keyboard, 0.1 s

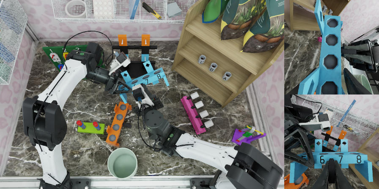R 6 673 323, -25 12 96, 91 -30 28, 13. L -47 703 345, 90 39 -21, 8 -61 -79, 60. Camera 896, 0 91 40, 100 -1 0

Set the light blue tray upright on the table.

R> x13 L> f1 x1
